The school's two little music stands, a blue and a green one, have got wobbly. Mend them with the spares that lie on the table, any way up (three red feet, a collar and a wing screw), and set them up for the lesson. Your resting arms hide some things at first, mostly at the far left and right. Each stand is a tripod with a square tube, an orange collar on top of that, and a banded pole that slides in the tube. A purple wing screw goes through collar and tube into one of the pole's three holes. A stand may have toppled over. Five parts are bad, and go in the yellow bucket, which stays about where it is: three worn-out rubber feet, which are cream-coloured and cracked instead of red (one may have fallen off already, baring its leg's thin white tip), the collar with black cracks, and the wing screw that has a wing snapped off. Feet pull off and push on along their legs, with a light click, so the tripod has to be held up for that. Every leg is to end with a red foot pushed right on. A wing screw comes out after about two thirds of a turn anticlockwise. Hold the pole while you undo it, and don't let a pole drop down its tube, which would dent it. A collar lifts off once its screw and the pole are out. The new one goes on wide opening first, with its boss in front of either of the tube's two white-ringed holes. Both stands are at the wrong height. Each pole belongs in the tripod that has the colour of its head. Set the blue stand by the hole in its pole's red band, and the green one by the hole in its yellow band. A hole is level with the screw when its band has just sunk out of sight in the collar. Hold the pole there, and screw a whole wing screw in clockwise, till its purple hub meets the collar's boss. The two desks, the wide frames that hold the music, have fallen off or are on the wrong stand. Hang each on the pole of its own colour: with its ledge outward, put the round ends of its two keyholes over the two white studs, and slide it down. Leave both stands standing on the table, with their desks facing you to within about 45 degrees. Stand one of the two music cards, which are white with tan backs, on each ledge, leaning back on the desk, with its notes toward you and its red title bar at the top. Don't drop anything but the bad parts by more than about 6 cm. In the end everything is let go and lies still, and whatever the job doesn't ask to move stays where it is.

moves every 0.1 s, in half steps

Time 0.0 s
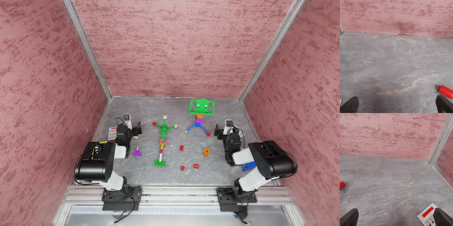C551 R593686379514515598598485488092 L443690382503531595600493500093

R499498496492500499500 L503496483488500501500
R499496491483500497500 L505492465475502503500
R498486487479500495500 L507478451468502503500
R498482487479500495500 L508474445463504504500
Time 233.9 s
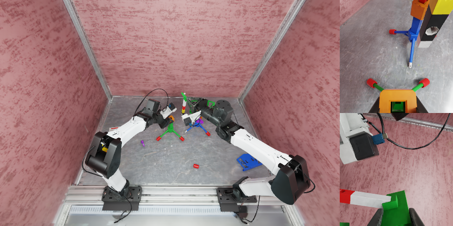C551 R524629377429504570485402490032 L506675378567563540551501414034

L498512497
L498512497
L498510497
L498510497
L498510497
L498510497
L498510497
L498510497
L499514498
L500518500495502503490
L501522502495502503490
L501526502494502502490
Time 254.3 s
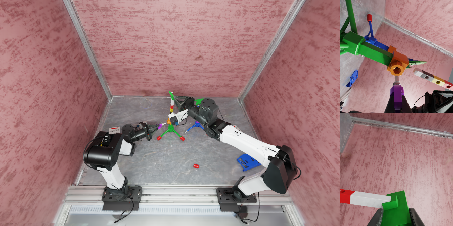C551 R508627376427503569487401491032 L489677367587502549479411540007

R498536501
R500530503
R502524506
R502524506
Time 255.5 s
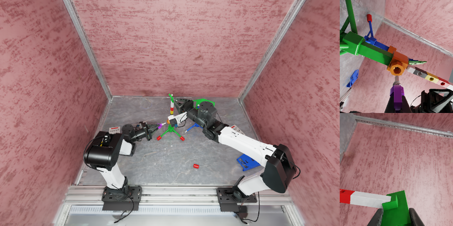C551 R508631377428504570486401491032 L489677367587502549479410539006

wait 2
R500502500
R500504500
R500508500
R500510500
R500512500
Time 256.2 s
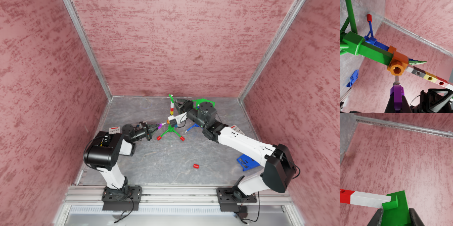C551 R508632377428505570486401492032 L489677367587502549479410539006

R500512500
R500506500
hold
R500502500
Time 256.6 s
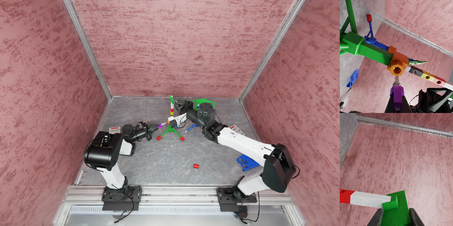C551 R508634377428505570486401492032 L489677367587502549479410539006

R500504500
R500514500
R500520500
R500520500
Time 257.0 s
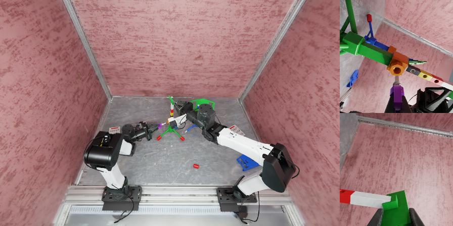C551 R508636377428505570486401492032 L489677367587502549479410539006

R498516501
R500516500
R500518500
R500518500
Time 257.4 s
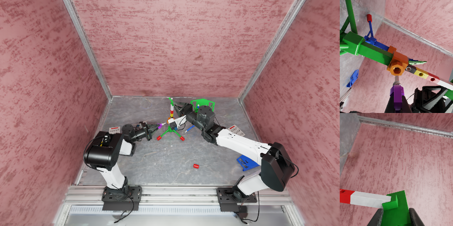C551 R508638377428504570486401491032 L489677367587502549479410539006

R500512500
R498508501
hold
hold
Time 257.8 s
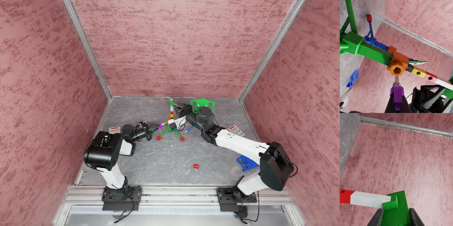C551 R508640377428505570486401492032 L489677367587502549479410539006

hold
R500500500498500501514
R500500500498500501513
R500500500498500501510
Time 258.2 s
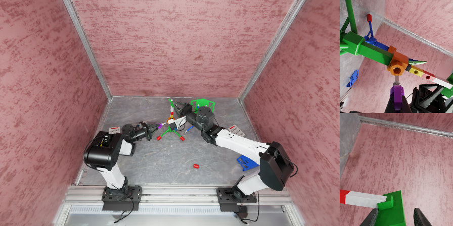C551 R508639377428504570486401491045 L489677367587502549479410539006

hold
hold
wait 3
R500508500
R500516500501500502500
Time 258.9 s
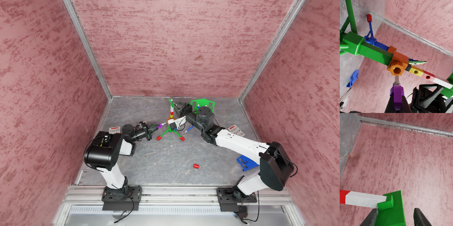C551 R508640377428504570486401492045 L489677367587502549479410539006

R500524500
R500528500
R500524500
R500520500
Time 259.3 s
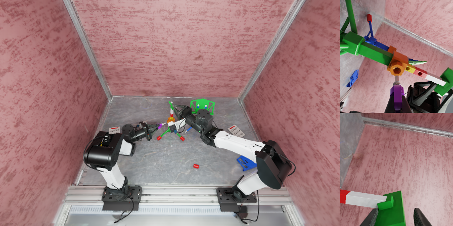C551 R508645377428505570486401492045 L489677367587502549479410539006

R500520500
R500522500
R500518500
R500514500
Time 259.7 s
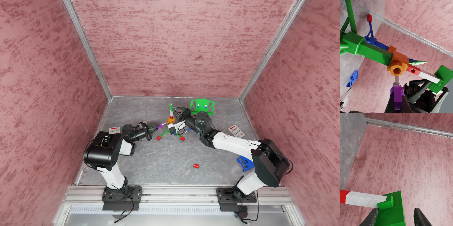C551 R508649377428505569486401492045 L489677367587502549479410539006

R500512500
R502512499500500500500
R502514499
R500510500
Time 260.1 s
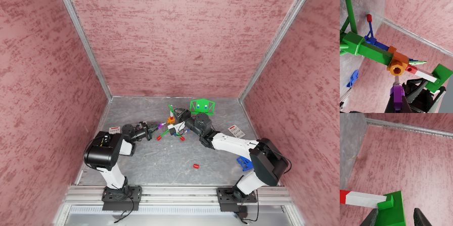C551 R508651376428505569486401492045 L489677367587502549479410539006

R501508502
R501504502
hold
hold
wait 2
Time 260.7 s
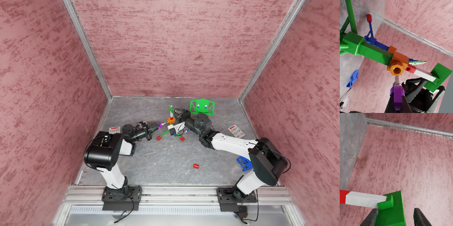C551 R508652377428505569486401492045 L489677367587502549479410539006

hold
hold
R502500499500500500492
R500500500500500500492
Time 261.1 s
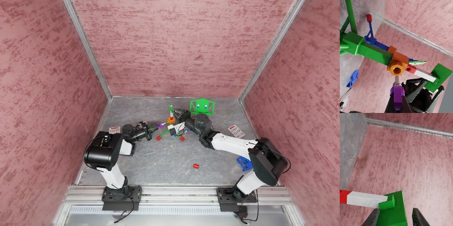C551 R508652376428505569486401492040 L489677367587502549479410539006

hold
hold
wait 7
R500498500500500500492
R500498500500500500492
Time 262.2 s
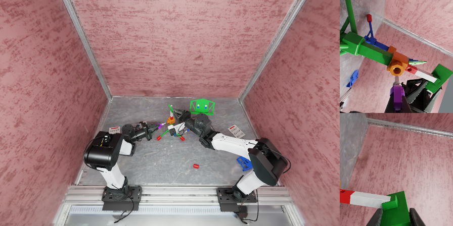C551 R508652376428505569485401492033 L489677367587502549479410539006

R500498500501500502495
hold
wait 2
R500498500501500502490
hold
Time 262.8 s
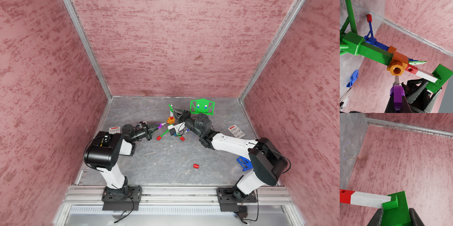C551 R508652376428505570486401492032 L489677367587502549479410539006

R500500500500500500504
hold
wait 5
L507500503502498499494
L511500505
